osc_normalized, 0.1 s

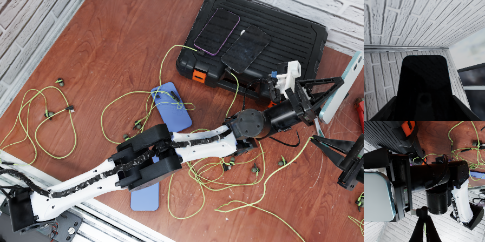R 382 -194 225, 31 82 -49, -92 12 -38, 6. L 502 -195 233, 59 -58 56, -26 53 81, 72. Camera 149 1 758, 28 12 -95, 42 -91 1

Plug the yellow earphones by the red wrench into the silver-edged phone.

[0.000, 0.000, 0.000, 0.000, 0.000, 0.000, 1.00, 0.000, -0.002, -0.002, 0.000, 0.000, 0.000, 0.36]
